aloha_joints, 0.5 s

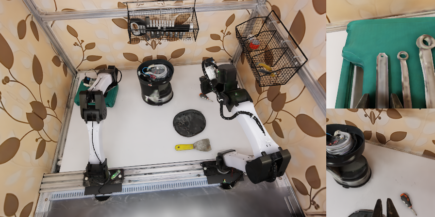R joints 10 65 67 -32 -9 -6, 349 -216 304, 81 31 -50, 35 -94 0, 6. L joints -7 139 117 -65 -47 -84, 491 378 67, 12 73 -67, 98 -17 -2, 24. Camera -190 -1 956, 52 -2 -86, -8 -100 -2
[-0.120, 2.429, 2.046, -1.136, -0.815, -1.472, 0.26, 0.167, 1.134, 1.161, -0.552, -0.150, -0.097, 0.06]

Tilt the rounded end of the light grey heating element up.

[-0.123, 2.288, 2.101, -1.205, -0.733, -1.314, 0.26, 0.167, 1.134, 1.161, -0.552, -0.150, -0.097, 0.06]
